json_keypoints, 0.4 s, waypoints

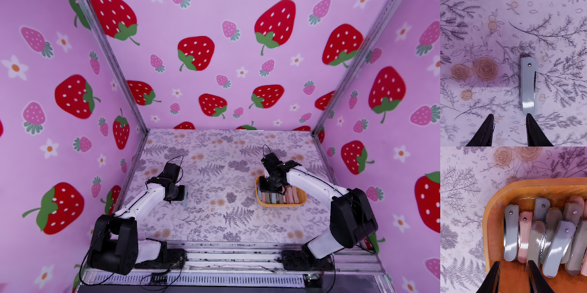R 288 -157 88, 20 12 -97, 0 -99 -13, 29. L 259 268 68, 27 0 -96, 1 -100 0, 34. Camera -104 52 895, 63 1 -78, 1 -100 0
{"right": {"points": [264.5, -171.9, 205.0, 288.1, -132.8, 91.3, 288.3, -181.4, 85.2]}, "left": {"points": [226.6, 268.3, 183.7, 259.0, 241.6, 68.1, 258.7, 295.2, 68.0]}}

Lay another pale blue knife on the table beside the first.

{"right": {"points": [264.7, -171.8, 205.0, 288.3, -132.8, 91.3, 288.5, -181.2, 85.2]}, "left": {"points": [220.8, 327.8, 218.5, 259.6, 300.4, 105.2, 260.1, 354.1, 105.0]}}
